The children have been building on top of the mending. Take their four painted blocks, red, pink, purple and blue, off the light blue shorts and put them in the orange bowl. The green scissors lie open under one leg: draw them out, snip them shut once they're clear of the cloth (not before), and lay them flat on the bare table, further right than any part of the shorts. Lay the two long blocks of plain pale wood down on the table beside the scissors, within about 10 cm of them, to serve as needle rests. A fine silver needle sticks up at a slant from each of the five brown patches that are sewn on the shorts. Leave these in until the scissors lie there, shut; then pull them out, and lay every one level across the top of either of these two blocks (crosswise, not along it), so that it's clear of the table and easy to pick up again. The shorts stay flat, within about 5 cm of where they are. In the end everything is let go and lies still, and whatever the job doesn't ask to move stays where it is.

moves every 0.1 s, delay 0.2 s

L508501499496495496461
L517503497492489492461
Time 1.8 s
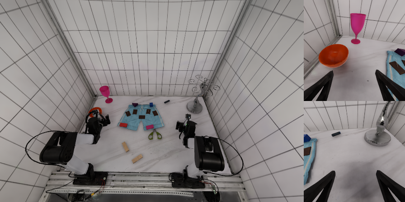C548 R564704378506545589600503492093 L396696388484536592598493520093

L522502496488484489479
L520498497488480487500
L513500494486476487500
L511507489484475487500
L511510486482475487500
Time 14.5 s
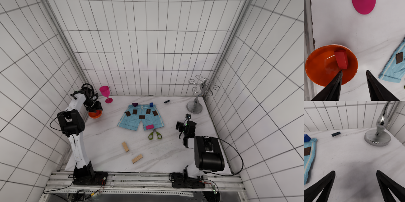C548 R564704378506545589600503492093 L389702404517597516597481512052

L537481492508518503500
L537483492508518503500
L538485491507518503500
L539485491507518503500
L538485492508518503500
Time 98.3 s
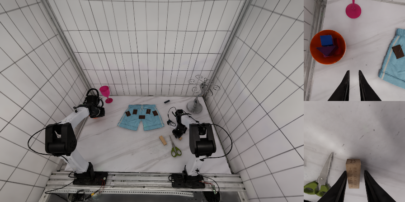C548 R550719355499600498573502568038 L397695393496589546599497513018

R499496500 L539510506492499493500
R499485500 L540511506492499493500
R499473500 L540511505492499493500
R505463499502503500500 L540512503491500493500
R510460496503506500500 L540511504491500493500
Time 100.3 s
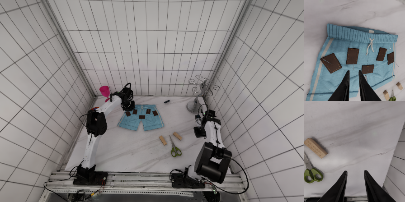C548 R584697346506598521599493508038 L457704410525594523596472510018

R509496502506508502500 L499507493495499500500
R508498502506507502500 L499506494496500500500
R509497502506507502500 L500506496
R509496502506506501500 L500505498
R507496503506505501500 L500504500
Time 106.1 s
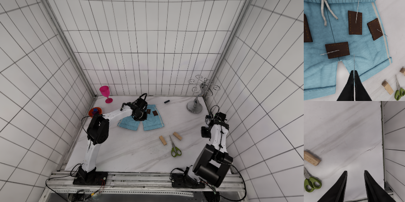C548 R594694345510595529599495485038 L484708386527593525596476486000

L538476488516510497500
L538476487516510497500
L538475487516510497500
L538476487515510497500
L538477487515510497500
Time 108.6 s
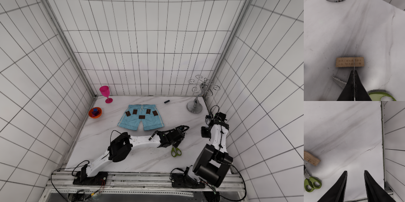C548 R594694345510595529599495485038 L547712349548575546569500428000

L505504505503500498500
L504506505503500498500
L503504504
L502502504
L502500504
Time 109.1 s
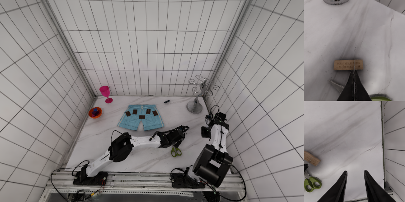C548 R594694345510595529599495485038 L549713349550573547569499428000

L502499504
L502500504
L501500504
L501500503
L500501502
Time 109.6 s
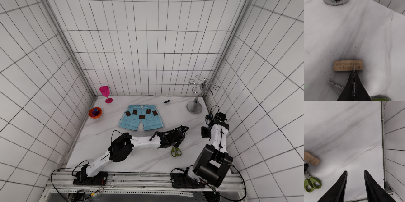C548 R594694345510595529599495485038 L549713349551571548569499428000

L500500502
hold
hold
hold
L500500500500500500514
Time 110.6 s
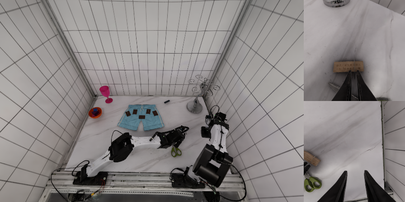C548 R594694345510595529599495485038 L549713350551571549569500427010

hold
L500488500
L500476500
L490471507500502504507
L482465515501505507507
L473468519501508510505
L465467525501510511500
L463465526502512511500
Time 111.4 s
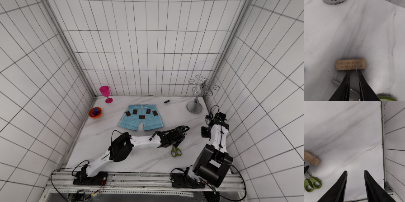C548 R594694345510595529599495485038 L546714351547575547567505426017

L462468522502514512500
L461475518501516514500
L461481515500516515500
L460482515500516516500
L459481516500516515500
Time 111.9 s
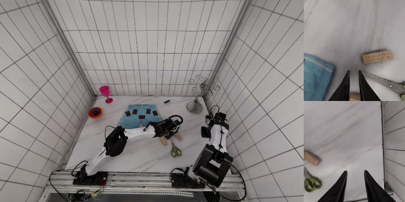C548 R594694345510595529599495485038 L533710362539581544556518419017

L459478516500516515500
L460474517501516514500
L461472518501515513500
L463469518501516513500
L464468519501515512500
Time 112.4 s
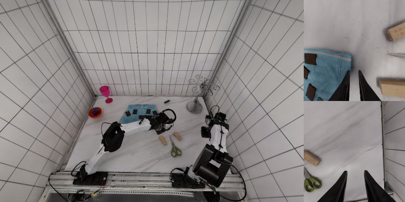C548 R594694345510595529599495485038 L517713371525589538536528411017

L463469519501516512500
L461474518501515513500
L460476518501515514500
L461476519501515515500
L461477520502515515500
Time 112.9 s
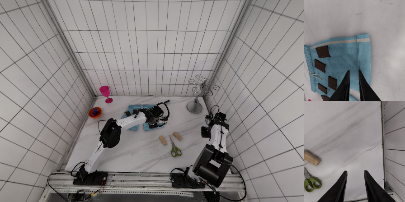C548 R594694345510595529599495485038 L502711380514593535515533407017

L459481520501515516500
L456489518500514518500
L468491511499510513500
L472494509499510512500
L474497507498509512500
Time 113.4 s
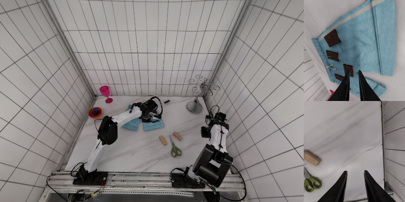C548 R594694345510595529599495485038 L489706389503593537494537407017

L474497509498509511500
L479496507498506508500
L480495506498505507500
L484495504498504506500
L485495504498504506500
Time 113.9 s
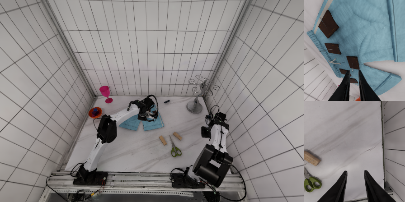C548 R594694345510595529599495485038 L481707394496593538480536409017

L485496503498503505500
L485496503498503505500
L486495503498503505500
L487495502498502505500
L488496502498502504500
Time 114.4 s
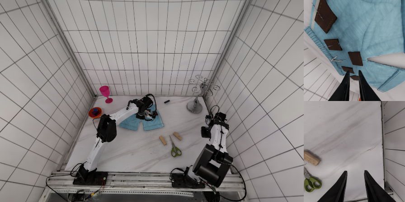C548 R594694345510595529599495485038 L477706396493592539474536410017

L489496500498501503500
L491496499
L493496498
L494496497
L495496497
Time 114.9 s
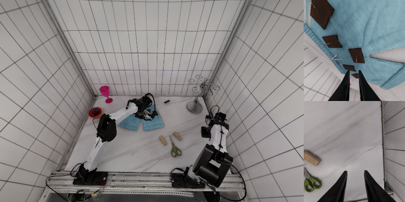C548 R594694345510595529599495485038 L475706398490591540470535411017

L495497497
L495497497
L497498498
L499498498
L501498499
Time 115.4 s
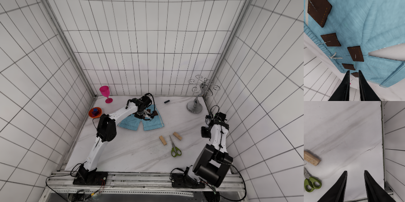C548 R594694345510595529599495485038 L474706398489592538470534411017

L502498499
L502499500
L502499500
L502499500
hold
L500504501
L499510503
L498515504
L496521505
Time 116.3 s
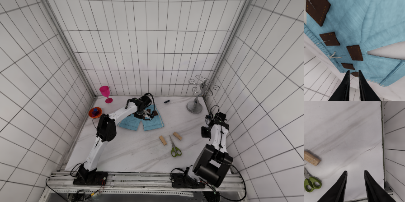C548 R594694345510595529599495485038 L473705397489592538470533410017

L496520505
L497519505
L498517504500501501495
L498517503499501502495
L498515501499501502493
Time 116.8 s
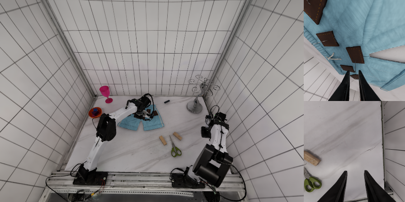C548 R594694345510595529599495485038 L472709399489592538471534410017

L498513501
L498510501
L498509501
L498509501
L497509500
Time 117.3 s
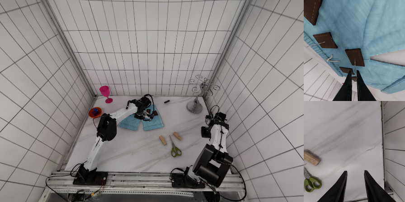C548 R594694345510595529599495485038 L473711399489592538471534410008

L497509500499501502491
L497507499499501502491
L498504500
L498504500
L498504500
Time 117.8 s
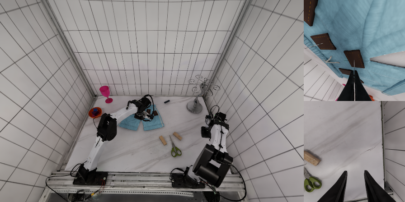C548 R594694345510595529599495485038 L473712399489592538470533411000

L494500500
L489496500
L485491500
L481487500
L482474501
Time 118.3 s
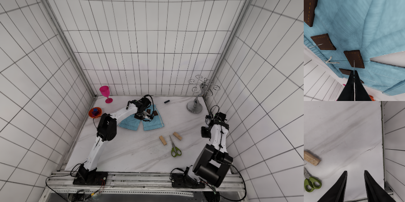C548 R594694345510595529599495485038 L473712399490592538469533411000

L482460500
L490455491499496499500
L502454482499494495500
L519463470498492490500
L528467464499490487500
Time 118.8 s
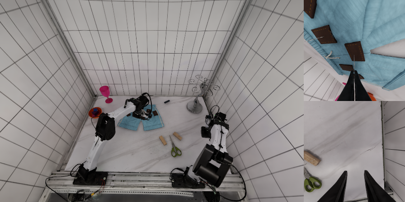C548 R594694345510595529599495485038 L469709400489593535471531410000

L537469459499489483500
L538473457498488482500
L538474461499487481500
L538475464499486480500
L539474465500486479500
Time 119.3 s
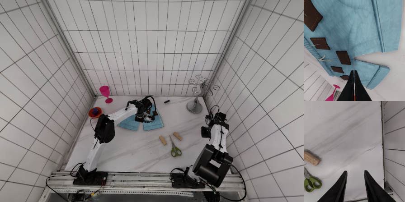C548 R594694345510595529599495485038 L476707387493596528483527405000

L540473466500486479500
L541472466500486478500
L542472466500486478500
L542473466499486478500
L542473466499486478500
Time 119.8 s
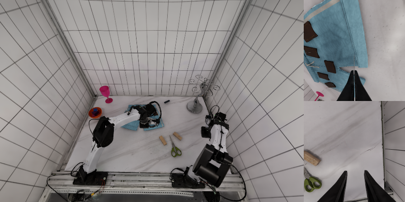C548 R594694345510595529599495485038 L487709373504597524502524403000

L543473467499486478500
L542472466499486478500
L543471467499486477500
L543471467499487477500
L543471467499486477500
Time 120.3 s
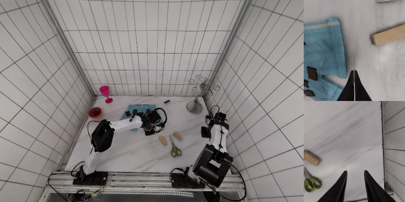C548 R594694345510595529599495485038 L499711358517596521522517404000

L544471468499486477500
L543472468498486477500
L541472470498487477500
L534471479499489480500
L529475486500491482500
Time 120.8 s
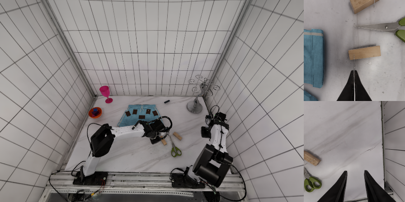C548 R594694345510595529599495485038 L511713345529593521538509408000

L525478490501493484500
L522482491501494485500
L519482491501496488500
L515485491501498491500
L511487492501499493500
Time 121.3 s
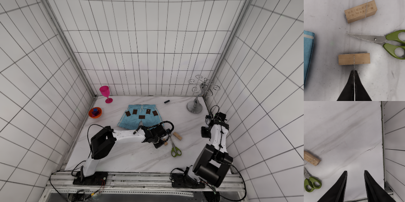C548 R594694345510595529599495485038 L516714342537590523547504412000

L509490493501500494500
L507492493500500495500
L505494493500501497500
L504497492
L503497492
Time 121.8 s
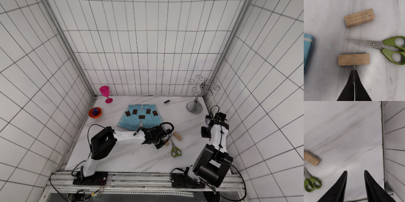C548 R594694345510595529599495485038 L518715342541587525549502413000

L503496491
L502496491
L502496491
L502496491
L502496491
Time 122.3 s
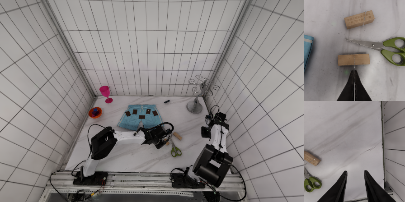C548 R594694345510595529599495485038 L519715342543587526549502413000

L502496491
L501496492
L500497495
L499497498
L498497499
L498497499
L498497499
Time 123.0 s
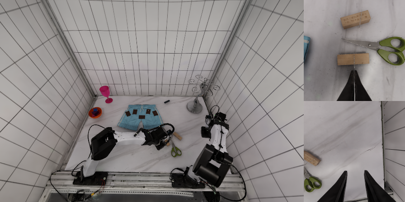C548 R594694345510595529599495485038 L520715340543587525548501412000

L499497500
L500497501
L501497502
L501497502
L501497502
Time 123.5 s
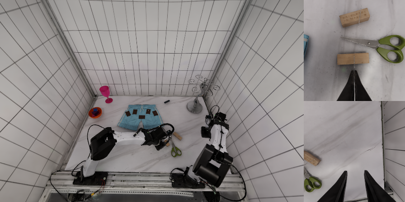C548 R594694345510595529599495485038 L519715339542588523548501412000

L501497502
L502497502
L502497502
L502497502
L502497502
L502497502
L502497502
L502490502
L502481502
L509475499501499498500
L518470497501498497500
L522479496501498497500
L520492495501498498500
L513507497
L507514500500497502500
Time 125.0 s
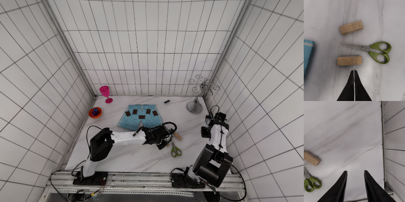C548 R594694345510595529599495485038 L523707338544587524548500412000

L506518503500497502500
L505519504
L505519504
L506519503
L506521504
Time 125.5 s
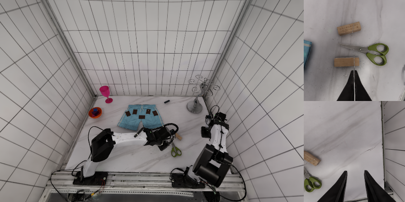C548 R594694345510595529599495485038 L524708336543587524550499413000

L505521503
L504520503
L503518502
L503517502
L503517502
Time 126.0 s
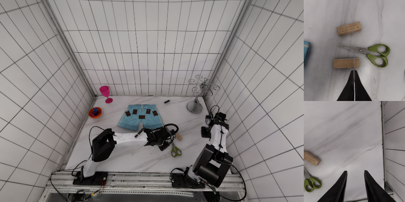C548 R594694345510595529599495485038 L525709337544587524550499413000

L503517502
L502515501
L501509500
L501502501
L502499501
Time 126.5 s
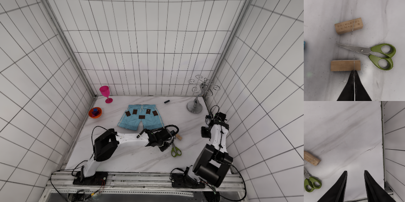C548 R594694345510595529599495485038 L525714337542587525550500414000

hold
hold
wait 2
L500500500500500500514
L500499500500500500510
L500499500500501500507
